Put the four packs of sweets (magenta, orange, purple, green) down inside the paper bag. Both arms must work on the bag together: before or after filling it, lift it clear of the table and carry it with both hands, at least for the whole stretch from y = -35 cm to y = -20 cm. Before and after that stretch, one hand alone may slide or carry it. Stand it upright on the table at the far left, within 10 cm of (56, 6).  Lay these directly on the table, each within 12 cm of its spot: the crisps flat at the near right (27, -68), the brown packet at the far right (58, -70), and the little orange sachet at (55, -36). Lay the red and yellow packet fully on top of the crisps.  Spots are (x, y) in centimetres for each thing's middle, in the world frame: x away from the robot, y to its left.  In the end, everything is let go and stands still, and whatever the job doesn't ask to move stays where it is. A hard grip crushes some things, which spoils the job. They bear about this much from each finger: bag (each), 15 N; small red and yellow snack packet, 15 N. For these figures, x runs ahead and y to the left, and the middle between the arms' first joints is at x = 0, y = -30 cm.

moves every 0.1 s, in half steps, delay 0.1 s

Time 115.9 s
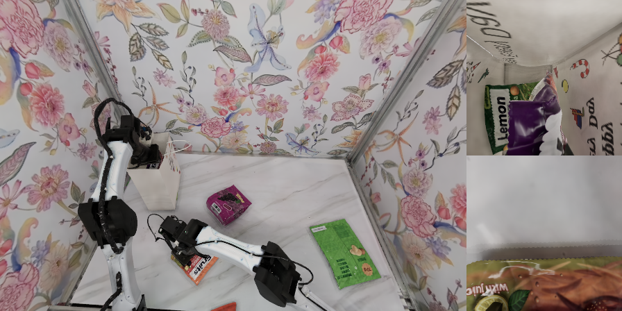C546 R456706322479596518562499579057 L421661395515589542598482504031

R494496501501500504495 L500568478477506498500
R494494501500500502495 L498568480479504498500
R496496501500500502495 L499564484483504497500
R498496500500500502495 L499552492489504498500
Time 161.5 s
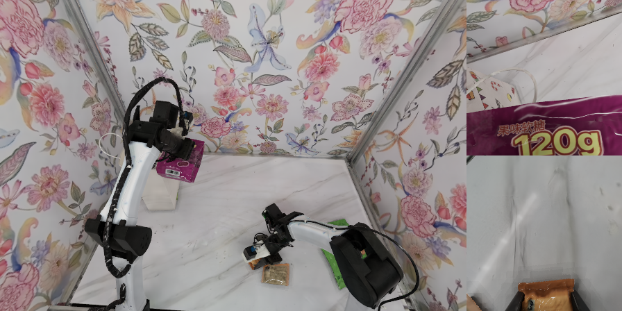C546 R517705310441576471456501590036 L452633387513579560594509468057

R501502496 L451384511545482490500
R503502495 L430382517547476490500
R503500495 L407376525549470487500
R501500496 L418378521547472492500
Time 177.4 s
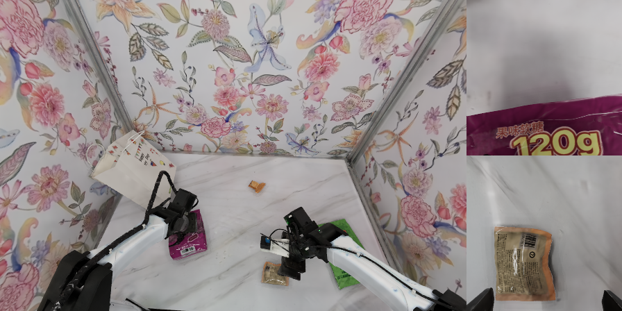C546 R540691307468595506521501598088 L454694343498592540599497512057

R512494463499496494500 L489540473483498507500
R511494468499496494500 L489540472483498507500
R511494468 L489538472483498507500
R512496465 L489538472483498507500
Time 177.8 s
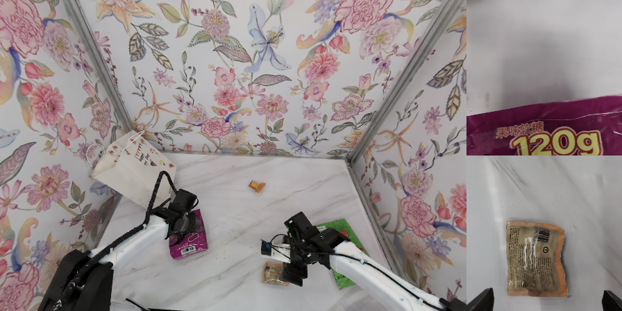C546 R540691304469595505519501598088 L454694343498592540599497512057

R512494467 L489536473483500507500
R512494474 L489536472483500507500
R509494480 L489532473485500505500
R507494484 L492520479489500504500
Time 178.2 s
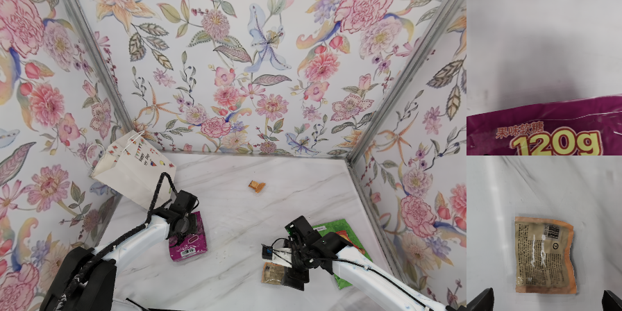C546 R541691302469595505519500598088 L453698341497593537599499512057

R507494484 L495510485491500504500
R507494484 L496508489492500501500
R507494484 L499504494
R508494488
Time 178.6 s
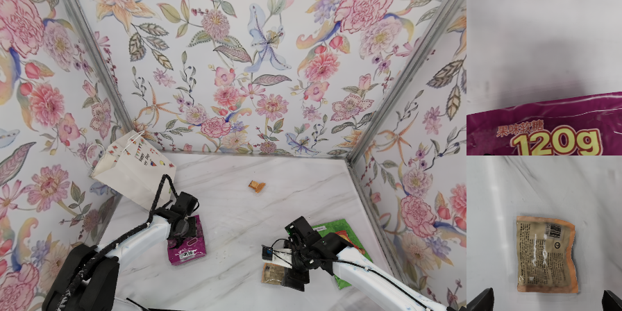C546 R541691301470595505519500598088 L452699339495594532599501512057

R507496493 L501496504
R503500495 L501496504
L503496506
L503496506
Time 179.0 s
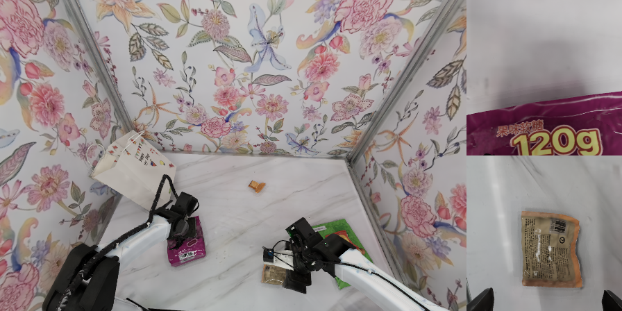C546 R542691300471596505518501598088 L452699339495595532599501512057

L503496506
L501496506
L503496506
L503496506
R483522507500496500500 L503496506502500500522
R466546512500492500500 L501496506502500500522
R464550515500494502500 L501496504502500500513
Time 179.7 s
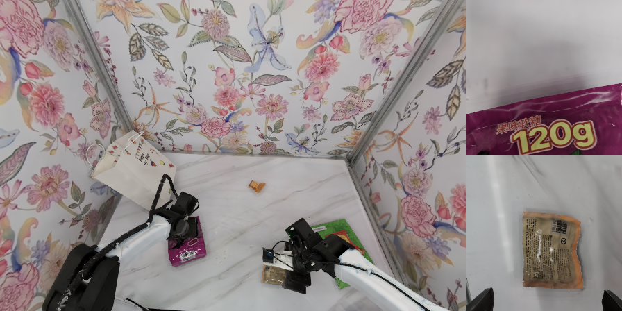C546 R540693299471596503516501599088 L453699339496595532599500512078

R471552517 L499476496
R475546521505500505500 L501454494
R479546520505500505500 L500426490
R483548517 L497408484
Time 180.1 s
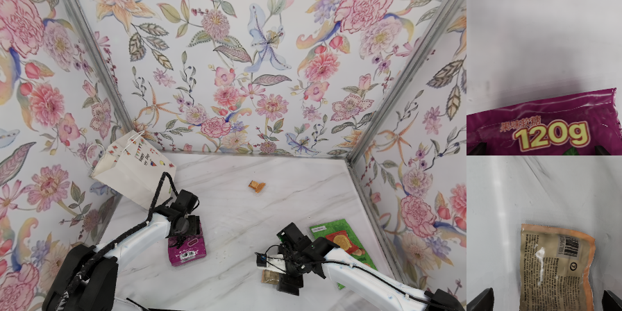C546 R538701300472596502514502599088 L453694340496594533599500512078

R484536515 L494420479
R484520515505502503495 L480428479496498501495
R486508515505502503495 L467434484494498501495
R490504512503502504495 L459426489496498499495
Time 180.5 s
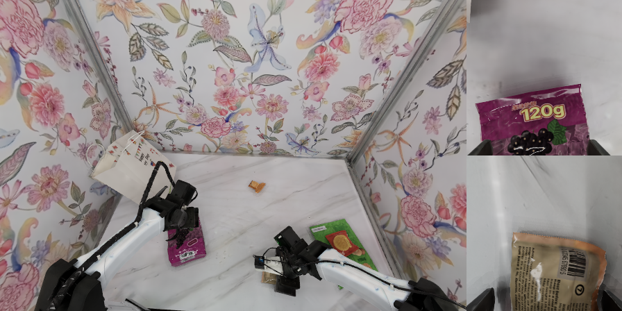C546 R537705300471596503514501599084 L453681341498594535599498512074

R494506509500502502495 L464440492498500498495
R495506507500502500495 L462440494499502496495
R497506507500502500495 L459442495499504494495
R497504505500500500495 L452430502501504492495
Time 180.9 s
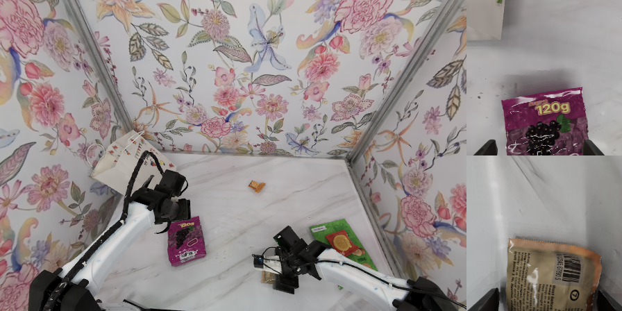C546 R536706301471596503514501599078 L447671343499593536599495515068

R499502504500500500495 L464444500501506494495
R499500504500500500495 L467444500503508491495
R498498502500500500495 L464446500502508489495
R498498502500500502495 L453434508504506487495
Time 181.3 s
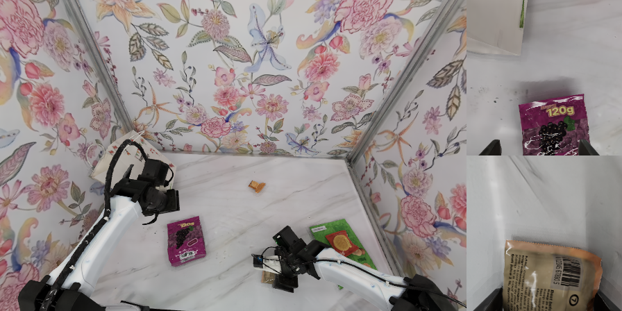C546 R536706301471596503515501599071 L441662346504592539598490515061

R498496502500500502495 L467448506503508491495
R498496502500500502495 L470456505502510489500
R498496502500500500495 L468462506500512488500
R498498502500500500495 L456450514501508486500
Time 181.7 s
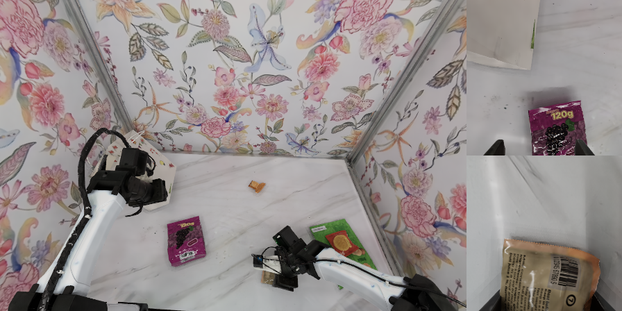C546 R536706301471596503515501599064 L434652349508590543598484515057

R498498502500500500495 L469460510502508489500
R498498502500500500495 L473460511504510487500
R498496502500500502495 L471462509505512485500
R498498502500500500495 L455450520509510482500
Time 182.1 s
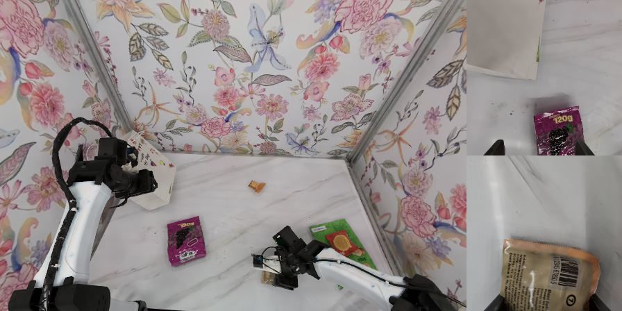C546 R536706301471596503515501599059 L426643353514587547596477514057

L468462514506510487500
L474464515508512486500
R502500498500500500508 L473464517509512484500
L458454526513510481500
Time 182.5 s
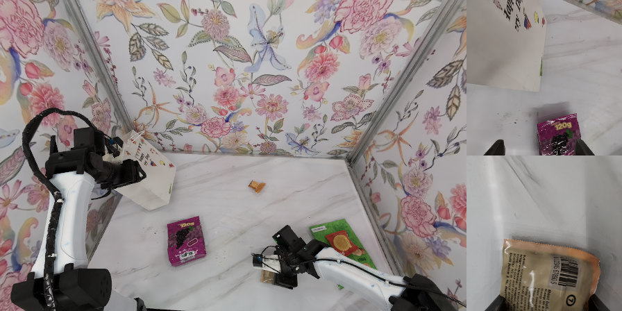C546 R536706302470595504515501599059 L419636357519583552595471511057

L467466520510508486500
L470474526511510484500
L470478528511512484500
L462474537515510483500
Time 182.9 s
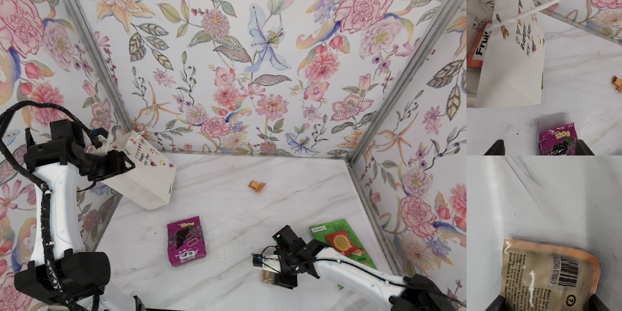C546 R536706302470595504515501599059 L411630363524578558593464509057

L465480531512508486500
L478492524510510486500
L485500521508510488500
L487506519506510489500
